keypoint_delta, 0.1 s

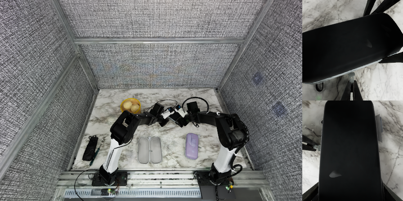R 218 873 522, -38 84 39, 73 1 68, 82. L 122 879 521, 65 70 30, 45 -3 -89, 4. Camera 905, 0 77 63, 100 1 0

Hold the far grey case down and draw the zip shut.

R510490526502498471453496485 L459487556496501507500499499
